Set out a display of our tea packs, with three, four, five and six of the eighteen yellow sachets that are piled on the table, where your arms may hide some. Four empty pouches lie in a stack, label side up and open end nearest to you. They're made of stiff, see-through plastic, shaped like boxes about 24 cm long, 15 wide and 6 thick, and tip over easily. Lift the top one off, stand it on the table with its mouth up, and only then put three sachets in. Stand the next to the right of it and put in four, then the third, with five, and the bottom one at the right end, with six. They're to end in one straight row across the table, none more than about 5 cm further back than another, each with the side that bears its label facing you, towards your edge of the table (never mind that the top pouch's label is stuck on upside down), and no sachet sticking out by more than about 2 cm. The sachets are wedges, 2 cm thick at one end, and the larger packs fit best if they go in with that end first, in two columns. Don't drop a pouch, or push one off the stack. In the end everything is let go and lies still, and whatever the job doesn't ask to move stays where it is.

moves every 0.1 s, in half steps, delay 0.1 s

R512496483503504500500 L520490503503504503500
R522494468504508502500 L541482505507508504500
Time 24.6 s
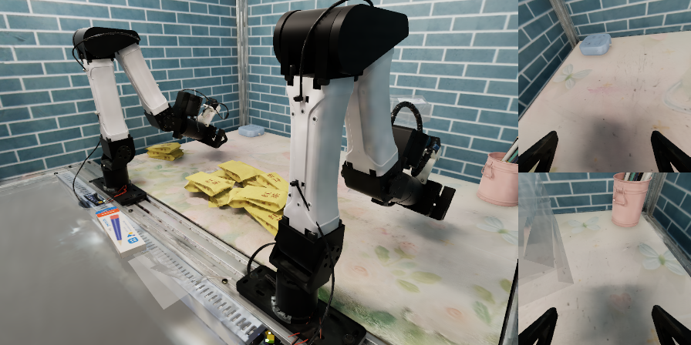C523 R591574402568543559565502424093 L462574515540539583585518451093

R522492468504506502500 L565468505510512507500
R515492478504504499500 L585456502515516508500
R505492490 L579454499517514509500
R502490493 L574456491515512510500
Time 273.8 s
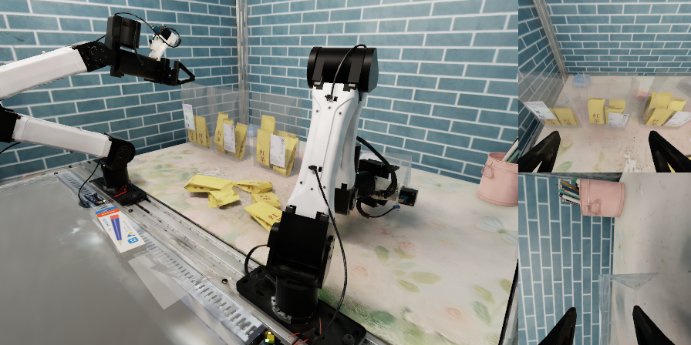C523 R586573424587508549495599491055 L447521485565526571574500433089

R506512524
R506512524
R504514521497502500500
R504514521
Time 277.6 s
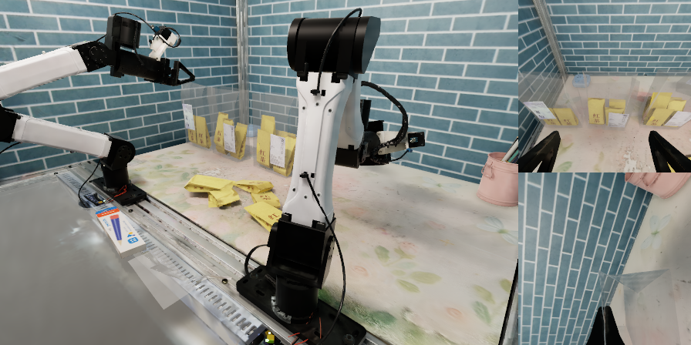C523 R584552436573513566512594468002 L447521485565526571574500433089

R469398535484458466500
R469398535484458466500
R469400532485458464500
R467400532487458466500
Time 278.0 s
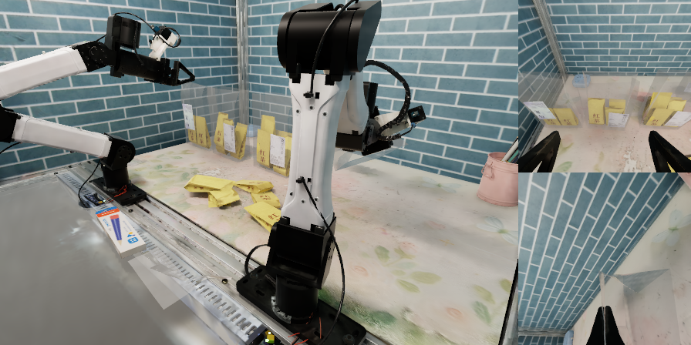C523 R580545441560518578530585457002 L447521485565526571574500433089

R464402529487458466500
R465404527485458464500
R463406524485456464500
R463408522485456464500
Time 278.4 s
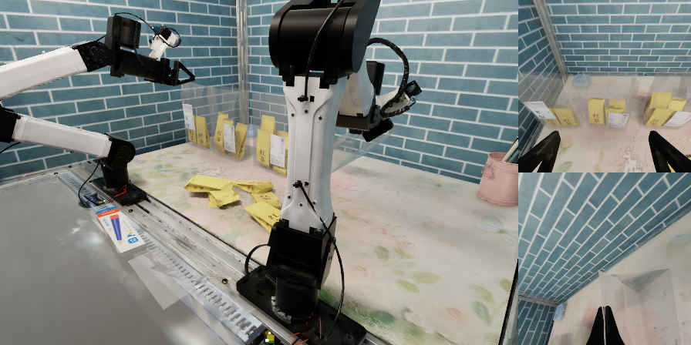C523 R574538445543524587552572454002 L447521485565526571574500433089

R461410517485456464500
R460410516485456464500
R460410510485458464500
R460408507485458464500
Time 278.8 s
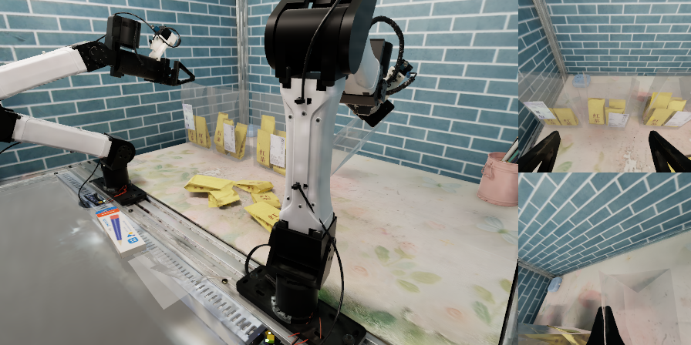C523 R569533448529531590569559457002 L447521485565526571574500433089

R459406500488458464500
R460404496488458464500
R458408490488458464500
R457410486488456464500
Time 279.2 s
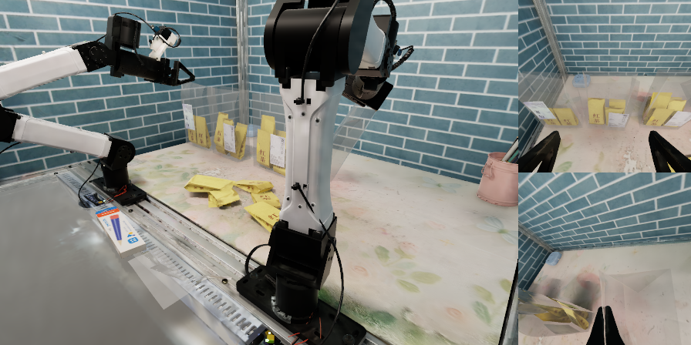C523 R563527448515541590584543466002 L447521485565526571574500433089

R455418485488456464500
R457426483487456466500
R458438485487456466500
R458452487485454470500
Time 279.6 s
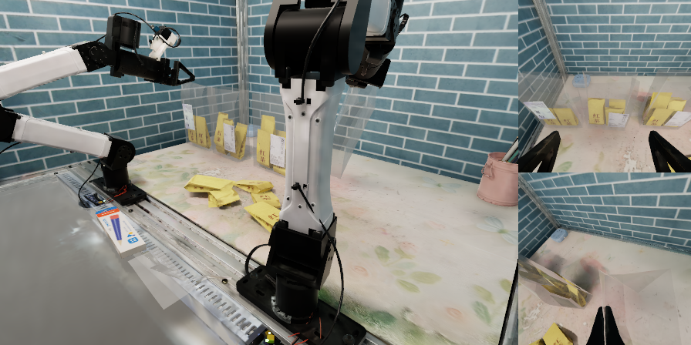C523 R557519446503550587595526482002 L447521485565526571574500433089

R458466490484454471500
R458474493484452474500
R459478495484452474500
R456480500485450476500
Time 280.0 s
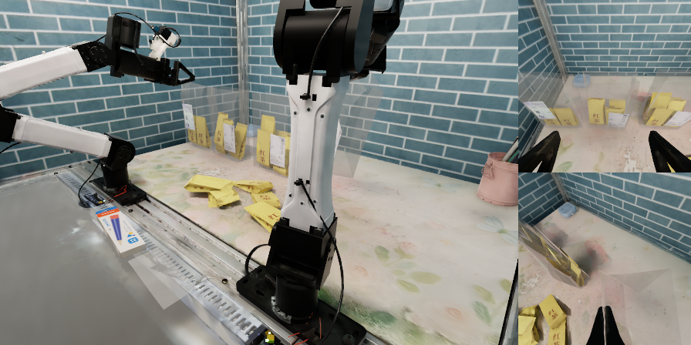C523 R552517443490562578599511503002 L447521485565526571574500433089

R455490507488448478500
R456498509488446481500
R457508513489446483500
R458512517489446486500
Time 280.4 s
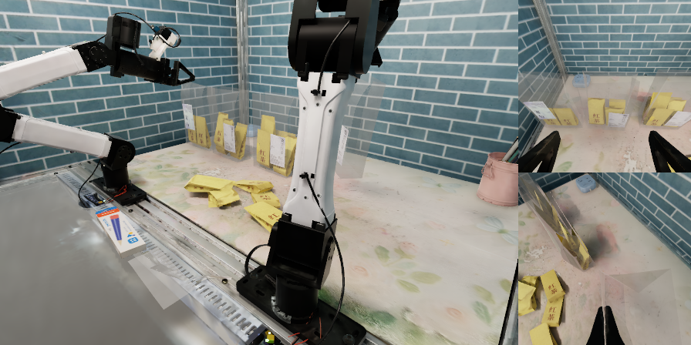C523 R548519444480571567597504524002 L447521485565526571574500433089

R457520519490444487500
R457524521490444490500
R457532519493446493500
R458534517493450496500
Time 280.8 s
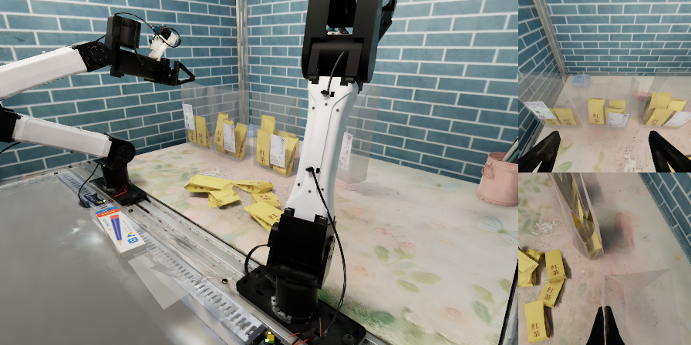C523 R543526447467580551585502552002 L447521485565526571574500433089

R464520509499462499500
R469510510501468499500
R473506509504474502500
R476500515507478502500
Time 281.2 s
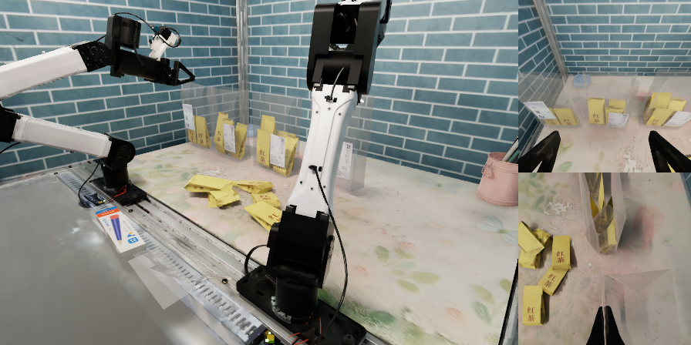C523 R540533447461583540576504565002 L447521485565526571574500433089

R480504514506484503500
R483502514506488503500
R485498517508492503500
R487496518508494503500
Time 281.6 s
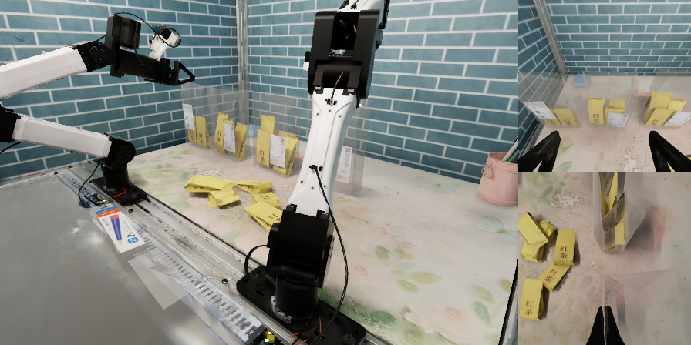C523 R538536447458584535570505571002 L447521485565526571574500433089

R488500517508496503500
R488504517507498504500
R491506517510500505500
R492502515508502503500
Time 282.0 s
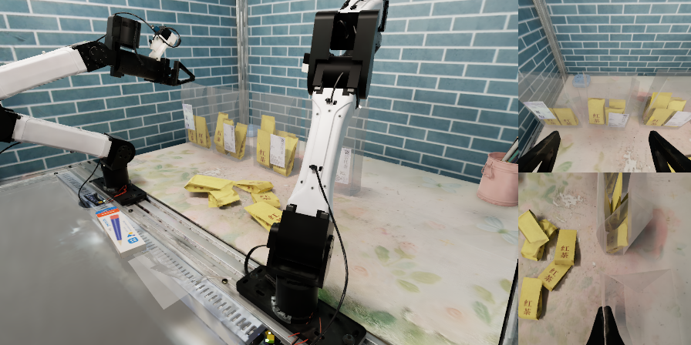C523 R538537448456583535568504574001 L447521485565526571574500433089

R494500514506502503500
R495500515
R497500514
R497500514
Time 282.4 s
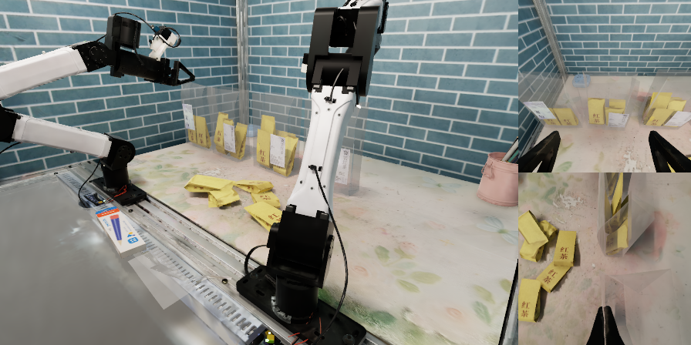C523 R537537447456582536567504574001 L447521485565526571574500433089

R497500514
R497500514
R495500513
R495500510
R497498506
hold
